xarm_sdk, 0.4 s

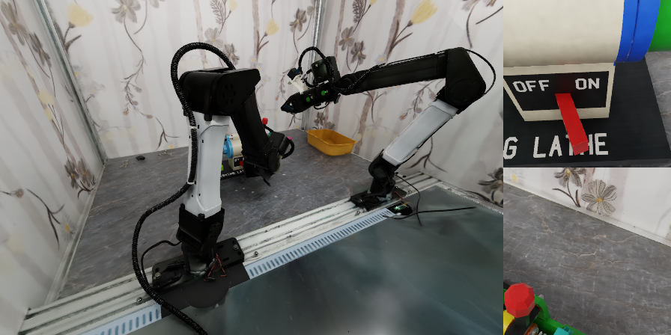R 356 -143 256, 84 35 -41, 43 -90 11, 37. L 299 41 54, 88 -3 -48, -5 -100 -2, 35. Camera -328 326 430, 80 -37 -48, -42 -91 0
right.set_servo_cartesian([355.6, -142.7, 256.0, 165.4, -64.7, 38.6])
right.set_gripper_position(333)
left.set_servo_cartesian([298.9, 41.0, 53.8, -177.2, -61.4, -5.1])
left.set_gripper_position(313)

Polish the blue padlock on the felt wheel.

right.set_servo_cartesian([337.7, -137.4, 201.1, 160.4, -61.2, 53.3])
right.set_gripper_position(0)
left.set_servo_cartesian([302.2, 44.6, 61.7, -179.1, -64.7, -1.0])
left.set_gripper_position(323)
